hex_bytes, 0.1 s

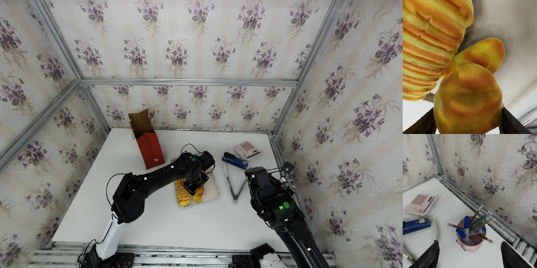R 297 595 312, 63 46 62, 70 0 -71, 70. L -11 805 388, 9 99 6, 67 -11 73, 62. Camera 873, 1 73 68, 100 -1 0

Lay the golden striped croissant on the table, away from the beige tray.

80080080080080080044284D7777DE8097F182567E
